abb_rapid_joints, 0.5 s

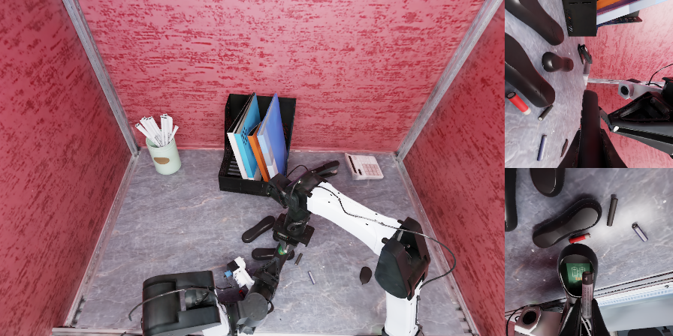R joints 42 113 101 -83 -15 70, 237 -33 142, -22 12 -97, -48 -88 0, 9. L joints -76 103 18 74 -47 -99, 203 1 109, 87 -47 -13, 11 -6 99, 20. Camera -111 81 910, 65 -1 -76, -1 -100 1
T_ROB_R: MoveAbsJ [42.5,113.3,101.4,-82.6,-14.6,70.4], vmax, fine, tool0;
T_ROB_R: g_MoveTo 9.2;
T_ROB_L: MoveAbsJ [-76.1,103.3,17.7,74.2,-47.1,-98.9], vmax, fine, tool0;
T_ROB_L: g_MoveTo 20.2;

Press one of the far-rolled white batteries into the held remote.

T_ROB_R: MoveAbsJ [42.4,114.8,101.5,-81.7,-14.9,69.6], vmax, fine, tool0;
T_ROB_R: g_MoveTo 0.0;
T_ROB_L: MoveAbsJ [-76.1,103.4,17.7,74.2,-46.9,-98.9], vmax, fine, tool0;
T_ROB_L: g_MoveTo 0.0;
